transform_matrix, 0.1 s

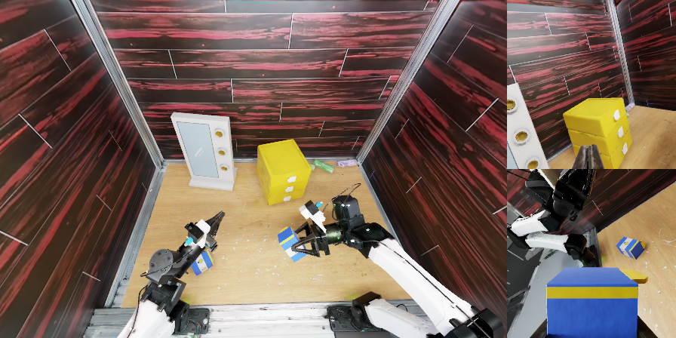R 169 -72 263, -13 96 -23, 80 -3 -59, 49. L 226 149 329, 72 -64 26, -58 -77 -26, 0. Camera -76 60 882, 66 -2 -75, -2 -100 1
right matrix: 0.582 0.803 -0.129 0.169 0.261 -0.034 0.965 -0.072 0.770 -0.595 -0.229 0.263; gripper: 0.049
left matrix: -0.369 -0.584 0.723 0.226 -0.033 -0.769 -0.638 0.149 0.929 -0.260 0.265 0.329; gripper: 0.000

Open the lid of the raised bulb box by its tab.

right matrix: 0.638 0.761 -0.117 0.167 0.117 0.054 0.992 -0.053 0.761 -0.646 -0.055 0.311; gripper: 0.047
left matrix: -0.495 -0.659 0.567 0.201 0.029 -0.664 -0.747 0.126 0.868 -0.354 0.348 0.360
